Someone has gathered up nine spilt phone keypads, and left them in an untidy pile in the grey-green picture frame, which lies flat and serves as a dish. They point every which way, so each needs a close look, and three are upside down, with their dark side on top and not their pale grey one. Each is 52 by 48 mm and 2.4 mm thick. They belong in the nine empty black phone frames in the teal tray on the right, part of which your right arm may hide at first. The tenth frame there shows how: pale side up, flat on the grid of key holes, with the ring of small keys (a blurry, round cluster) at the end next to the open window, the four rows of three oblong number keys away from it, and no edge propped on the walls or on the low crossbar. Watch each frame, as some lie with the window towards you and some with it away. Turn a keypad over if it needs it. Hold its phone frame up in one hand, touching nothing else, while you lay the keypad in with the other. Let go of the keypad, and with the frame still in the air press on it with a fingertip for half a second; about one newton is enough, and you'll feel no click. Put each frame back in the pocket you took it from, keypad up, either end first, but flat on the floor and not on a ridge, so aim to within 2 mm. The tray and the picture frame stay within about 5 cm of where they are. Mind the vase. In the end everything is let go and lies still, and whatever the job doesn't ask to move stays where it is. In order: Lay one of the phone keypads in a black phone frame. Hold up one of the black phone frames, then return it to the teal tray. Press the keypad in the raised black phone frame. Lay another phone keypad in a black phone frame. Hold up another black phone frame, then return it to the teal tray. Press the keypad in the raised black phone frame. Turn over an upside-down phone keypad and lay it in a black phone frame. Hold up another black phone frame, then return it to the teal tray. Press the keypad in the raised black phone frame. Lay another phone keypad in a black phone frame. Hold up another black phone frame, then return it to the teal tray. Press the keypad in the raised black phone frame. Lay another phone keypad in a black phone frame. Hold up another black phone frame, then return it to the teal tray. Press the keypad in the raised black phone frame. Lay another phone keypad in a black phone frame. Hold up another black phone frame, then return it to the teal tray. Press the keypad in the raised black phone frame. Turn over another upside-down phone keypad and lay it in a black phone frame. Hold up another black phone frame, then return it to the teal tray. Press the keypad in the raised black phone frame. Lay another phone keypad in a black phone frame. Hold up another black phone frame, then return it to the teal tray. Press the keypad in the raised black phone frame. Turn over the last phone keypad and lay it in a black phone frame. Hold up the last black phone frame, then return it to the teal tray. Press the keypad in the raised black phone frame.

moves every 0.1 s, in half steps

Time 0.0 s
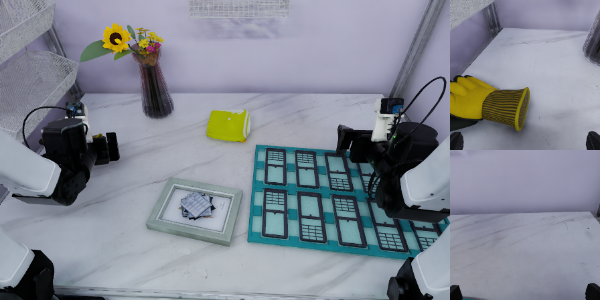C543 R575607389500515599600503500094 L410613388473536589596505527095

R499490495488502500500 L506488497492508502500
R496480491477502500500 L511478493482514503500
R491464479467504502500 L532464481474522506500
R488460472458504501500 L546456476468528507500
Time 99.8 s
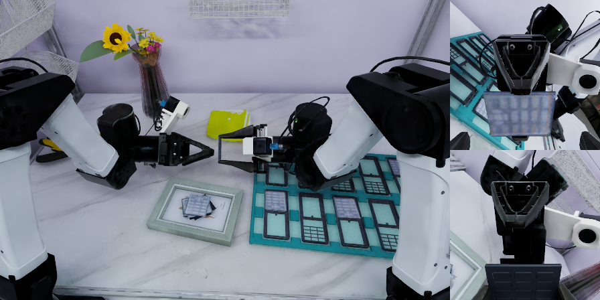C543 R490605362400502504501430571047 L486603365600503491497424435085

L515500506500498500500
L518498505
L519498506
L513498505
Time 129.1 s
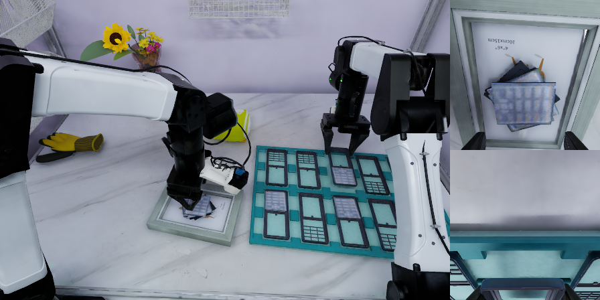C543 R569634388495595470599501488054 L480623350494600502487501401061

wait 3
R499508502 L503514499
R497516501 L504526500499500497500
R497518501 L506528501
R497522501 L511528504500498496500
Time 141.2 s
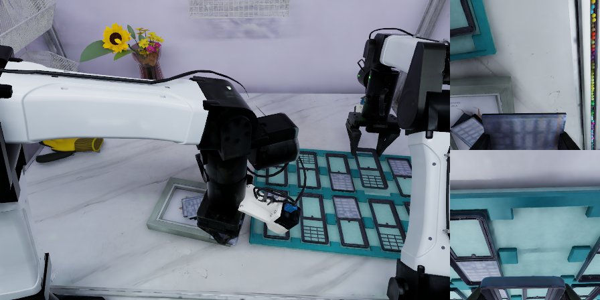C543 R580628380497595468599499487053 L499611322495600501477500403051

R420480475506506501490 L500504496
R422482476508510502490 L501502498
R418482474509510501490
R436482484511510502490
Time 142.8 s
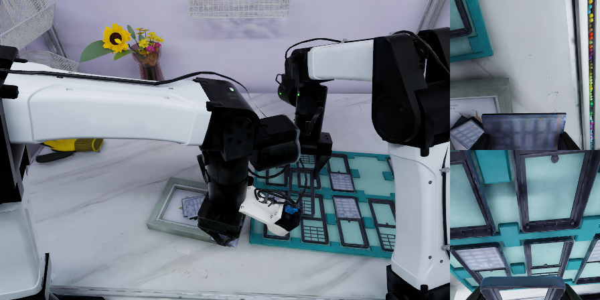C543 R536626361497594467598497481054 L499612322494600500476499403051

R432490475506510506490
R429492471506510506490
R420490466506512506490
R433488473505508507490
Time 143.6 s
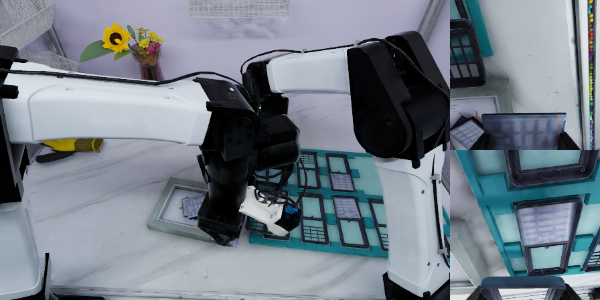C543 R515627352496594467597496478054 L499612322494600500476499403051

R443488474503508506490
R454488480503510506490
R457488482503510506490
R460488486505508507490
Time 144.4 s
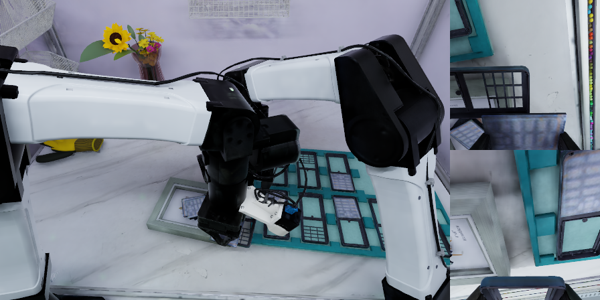C543 R506626345496594467596495474053 L499612322494600500476499403051

R471486495506504510490
R472486493506504510490
R477486496505504507490
R482486499505502507490
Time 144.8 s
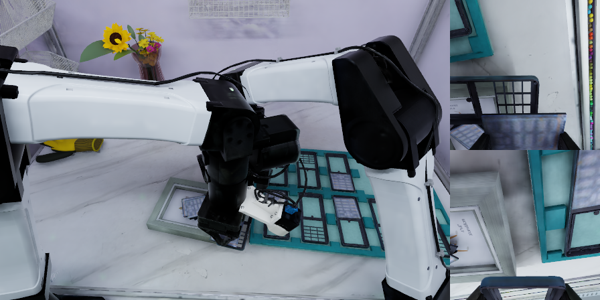C543 R503627344495594467596496472053 L499612322494600500476499403051

R486486501505502507490
R487486502505502507490
R487486502506500510490
R487486502506500510490
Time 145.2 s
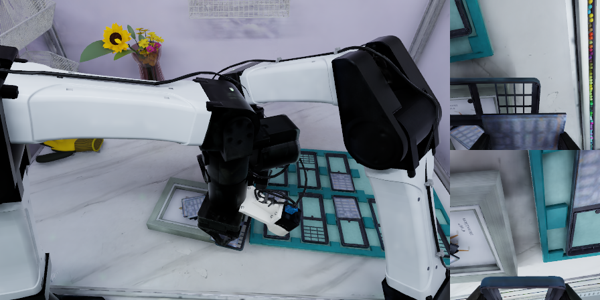C543 R503626344494594467596496472053 L499612322494600500476499403051

R489486503505500507490
R493490500504500505490
R497496498
hold
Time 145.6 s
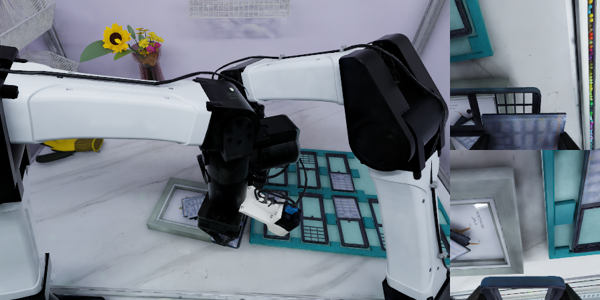C543 R501624344491595469596500472054 L499612322494600500476499403051

hold
R503502499
R504502498
R504502498
R504502498
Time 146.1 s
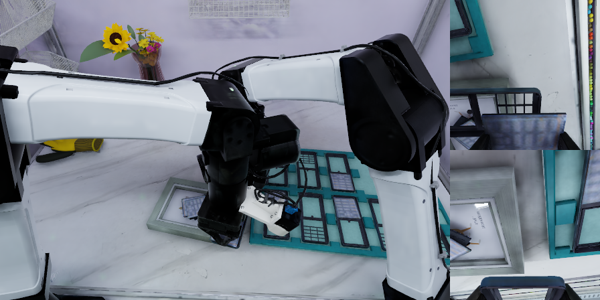C543 R501625344491595469596500472054 L499612322494600500476499403051

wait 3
L501508505
L503516511499500497500
L504522514
L502520513
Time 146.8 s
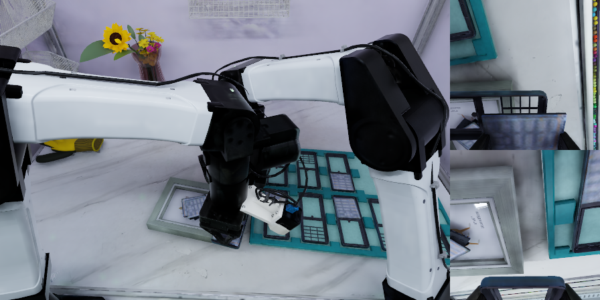C543 R501625344491595469596500472054 L500613323495600500476499403051

L498522511
L497522510
L497524510498500499500
L497522510
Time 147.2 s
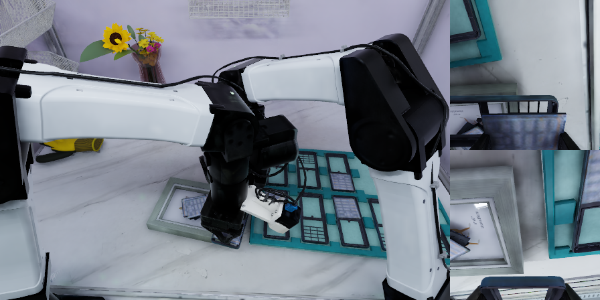C543 R501625344491595469596500472054 L500615324496600501476500403051

L498520508
L498518508
L497516505
L495514501
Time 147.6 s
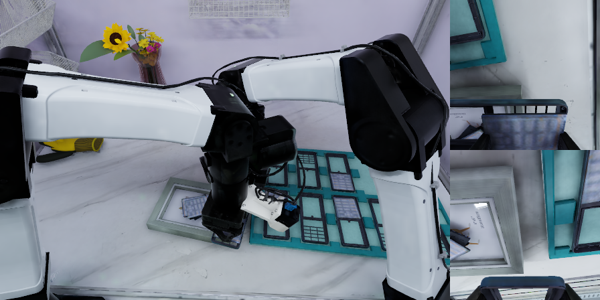C543 R501625344491595469596500472054 L500616326496600501476500403051

L496512500
L494512499
L494512499
L494512499
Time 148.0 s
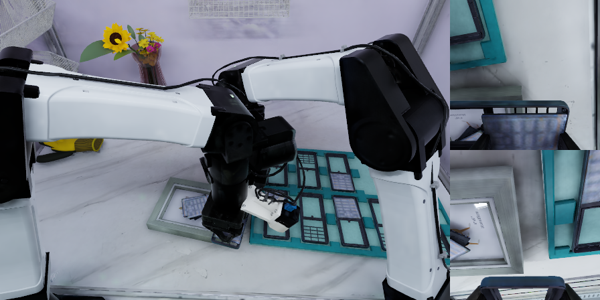C543 R501625344491595469596500472054 L500616326496600501476500403051

L494508499
L498504499
hold
hold
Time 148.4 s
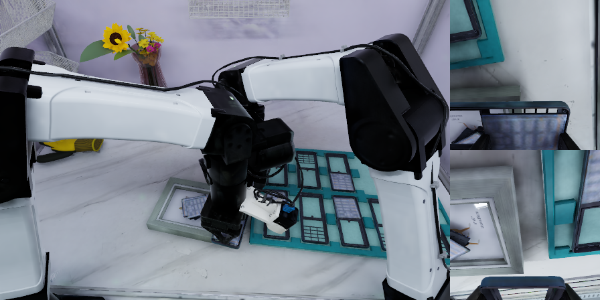C543 R501625344491595469596500472054 L500617326496600500476499403051

hold
hold
L500500500498500499514
L500500500498500499509
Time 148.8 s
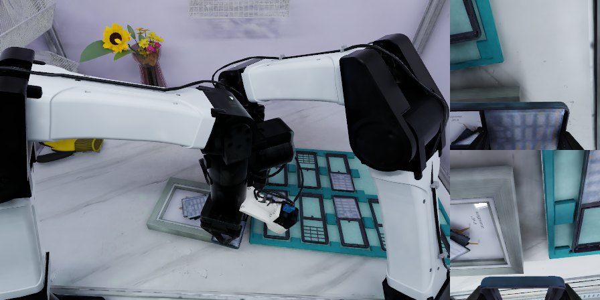C543 R501625344491595469596500472054 L500617326496600499476499403059

hold
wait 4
L498494499
L498486499
L495482488
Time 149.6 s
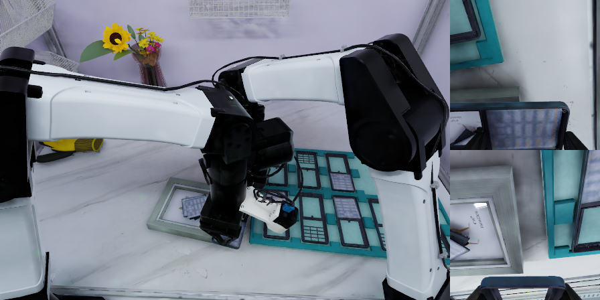C543 R502625344491595469596500472054 L500617326496600499476498403060

L492478477
L489480466
L486482460
L489488464
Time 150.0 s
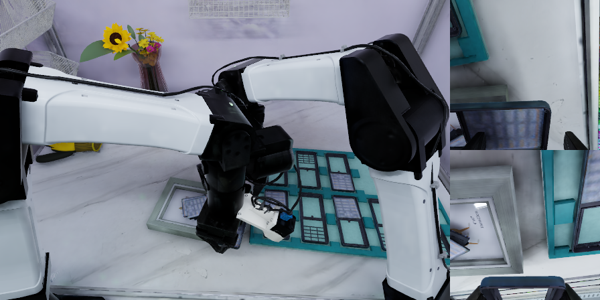C543 R502625344491595469596500472054 L498618322494600498475496403060

L495490476503498495500
L502498489504496493500
L504506493504496493500
L502514492
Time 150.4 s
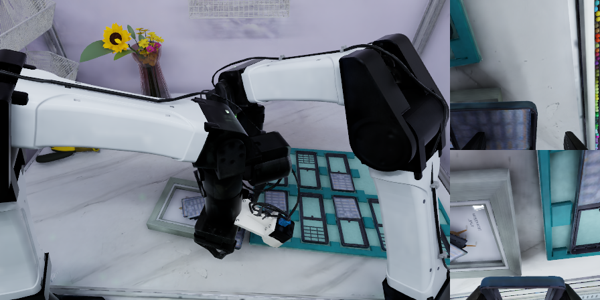C543 R502625344493595470596499472054 L498619321496600499476498403060

R497498501 L501522491
R494496499 L498518492
R493494496497500505490 L495514488
R491494492494500506490 L495510485
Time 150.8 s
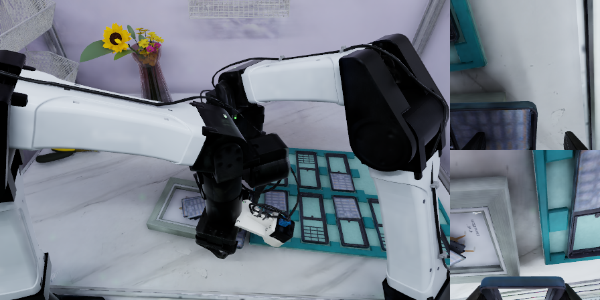C543 R503626345494596471596498472054 L498620321498600501476500403060

R491494492494500506490 L492510486
R491494492494500506490 L493510484
R491494492494500506490 L493510484
R492494493494502506490 L493510484
R492494493494502506490 L492510486
R492494493495502504490 L492510486
R492496493 L492512486
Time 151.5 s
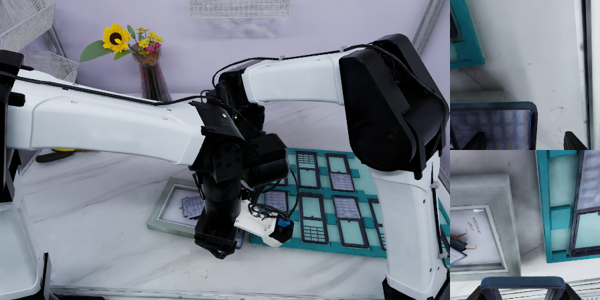C543 R502625345493595470596499472054 L498620321498600501476500403060

R493496496 L494498487
R497496498 L494484487
R497496498 L495474488
L499468490
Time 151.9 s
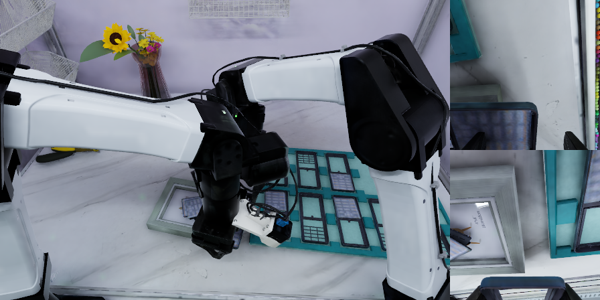C543 R501624344490594468596501471054 L496618320495600500476498403060

R503502502 L502474492
R507506504 L506480494
R510508506506498494490 L509484496
R509508508506498494490 L511486497
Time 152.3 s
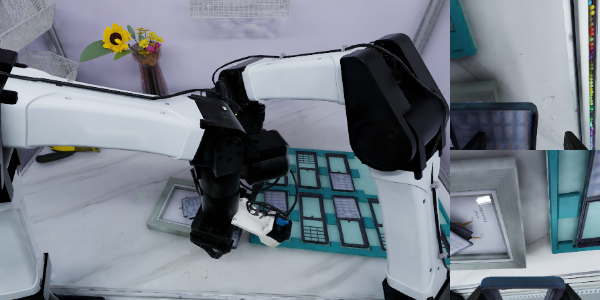C543 R501624343489594467596501471054 L496617320494600499476497403060

R509508508506498494490 L513486498
R508508509507498495490 L509488501
R507510511507498495490 L508490502
R506510513507498495490 L503492502
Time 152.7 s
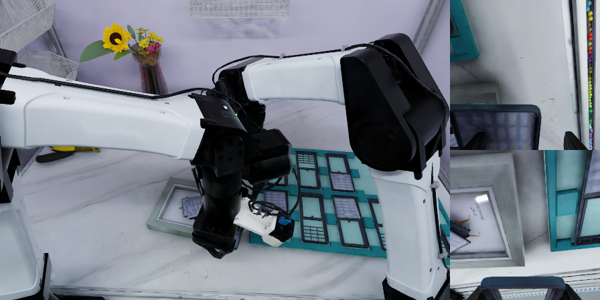C543 R501624343489593466596501471054 L497617320495600499476498403060

R506510513507498495490 L502492501
R506508510506498497490 L502494501
R502508508 L500494500
R502506504 L500494500
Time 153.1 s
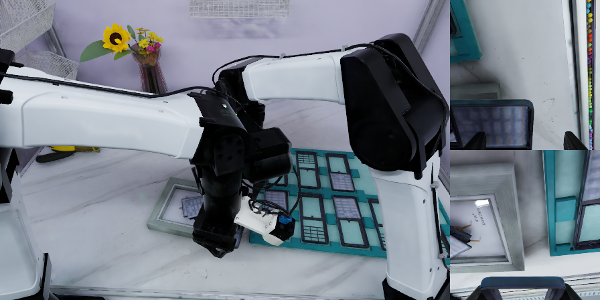C543 R501624344490594469596500471054 L497616320496600499477498403060

R502506501
R501504498
R502502497
hold
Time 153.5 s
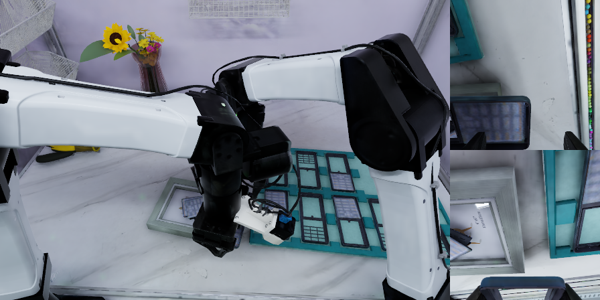C543 R501624344491595469596500471054 L497616320497600500477499403060

hold
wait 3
R500502500 L498488496
L497474494
R507504500 L493460480
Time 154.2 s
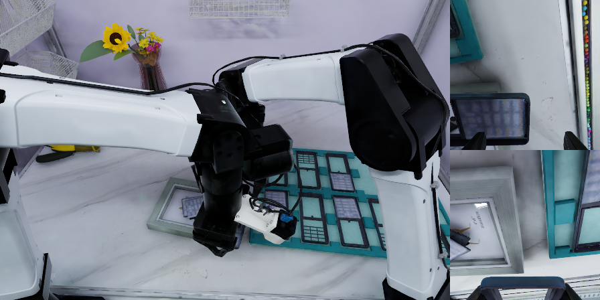C543 R502625344491595469596500471054 L498614319497600500476499403060

R517506498 L486454469
R540502507 L479468476498488503500
R556490516502496501490 L475484491497474505500
R572482532505494503490 L477500508497464505500
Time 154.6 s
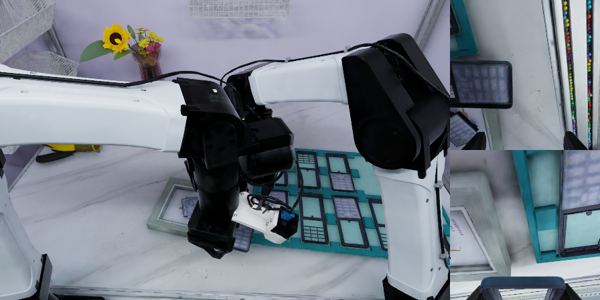C543 R507626344492594467596498471053 L497608315498600500480499402060

R582480538505492503490 L479508516497458505500
R578486529503490502490 L482508520498460503500
R579490527500490500490 L479512520498462503500
R582492526500488500490 L480514519498462503500
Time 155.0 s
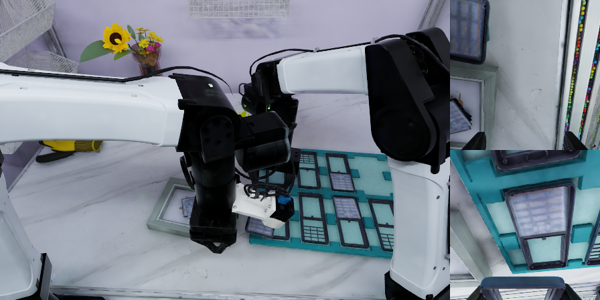C543 R519625351490594469596500472053 L495608318498600499498499400060

R586490531500488500490 L479516520498462503500
R566492522501490498490 L484514516498470503500
R564492521501490498490 L484516516498470503500
R567494524500488500490 L485516519498468503500
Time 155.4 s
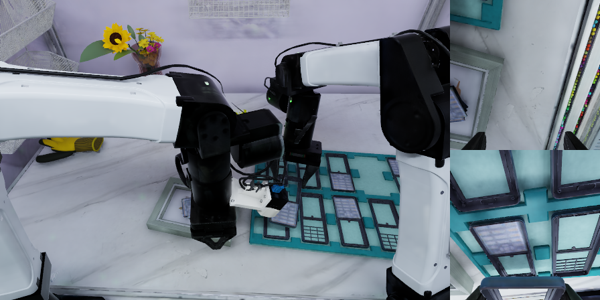C543 R530625356491595469596500474054 L494608321497600498513499401060

R579494531500488500490 L483518522498464503500
R564494525500492500490 L485516519499472502500
R564496530499492497490 L486518517499472502500
R566500533498490499490 L486518517499470502500
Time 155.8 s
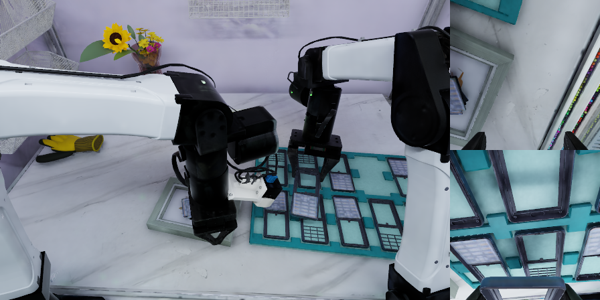C543 R541624360492595470597501475054 L492609323497600498527499404060

R576502541498488499490 L485516522499464502500
R563504531497492498490 L486514517499472502500
R564504530497490498490 L486516517499470502500
R565504531496490500490 L485518519500468504500
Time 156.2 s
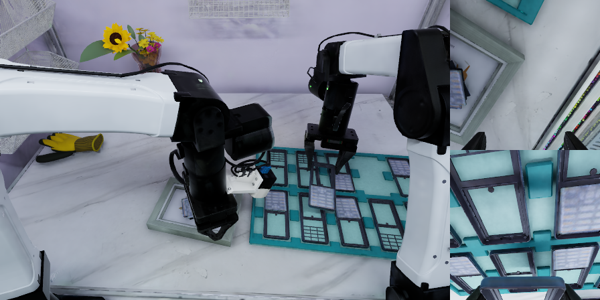C543 R551625366492595471597501477054 L491610326498600498540499408060

R576506537496490500490 L483518522498464503500
R563506527496492500490 L485516519500472504500
R566508526495492497490 L485518519500470504500
R566508526494490499490 L485522519500468504500
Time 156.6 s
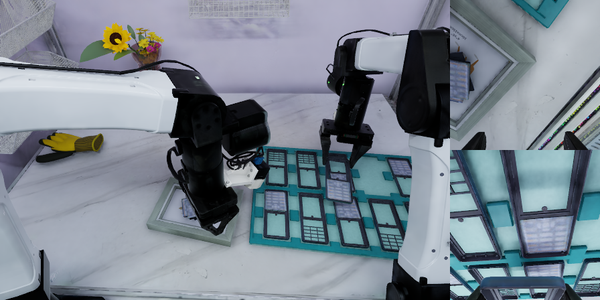C543 R561626371493595471598501478054 L491610328498600497552499415060

R576508537496490500490 L483524522498464503500
R561508526496492500490 L483524518498472503500
R565510523496492500490 L485522519498472503500
R567510524494490499490 L485522519500468504500
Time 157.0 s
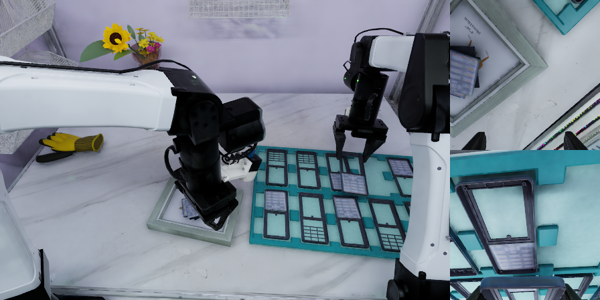C543 R572627377493596471598501480054 L489611331499600497564498423060

R575514534496490500490 L483524522500464504500
R556514523493492500490 L483524518499472506500
R563518518493492500490 L482526520497466505500
R564520521493490500490 L481528526497458505500
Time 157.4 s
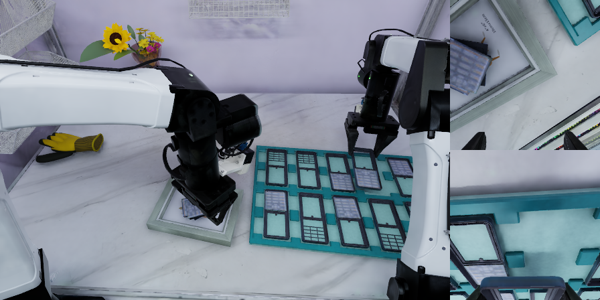C543 R581629383494596472598501483054 L488612334500600497575498434060

R550518517496492500490 L483528522497464505500
R539526509493492500490 L482532524497460505500
R531528502493494500490 L482536524496456507500
R520522505495494501490 L479538529496448507500
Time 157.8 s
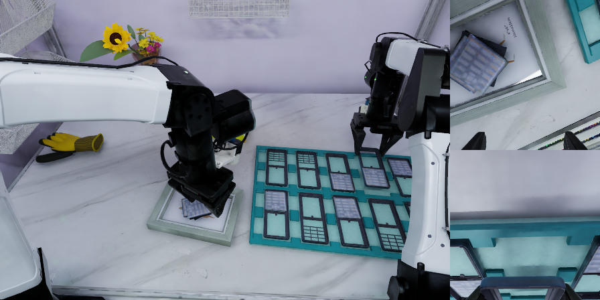C543 R587632385495596471599501486054 L487612338502600498586497449060

R515516502495496501490 L478542531495444509500
R510508499 L478546531495442509500
R507506500 L476548530495440509500
R508506498 L476548530495440509500
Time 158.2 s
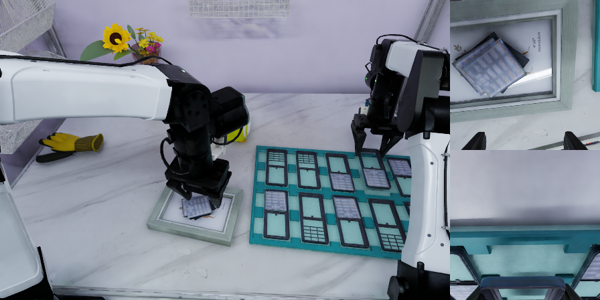C543 R588633386495596471599501487054 L485614342503600497597496475060

R506506497 L476546530495440509500
R506506497 L480542523495458509500
R503504495 L479542520495460509500
L480542519495462509500
